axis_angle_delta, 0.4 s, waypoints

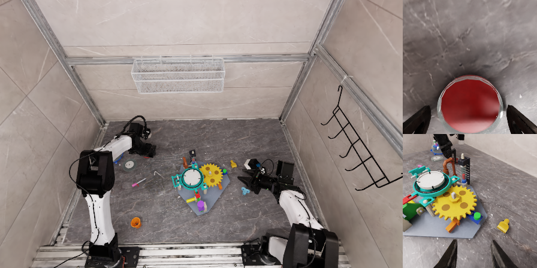R 285 -232 137, 54 73 -42, 81 -59 1, 40. L 493 254 18, 33 -8 -94, -22 -98 0, 87. Camera -104 -50 896, 64 0 -77, -2 -100 -1

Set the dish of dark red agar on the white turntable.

right position: 0.0 0.0 0.0; gripper: 4.0
left position: 0.5 0.0 0.4; rotation: 0.05 -0.98 -0.18 0.8; gripper: 8.8
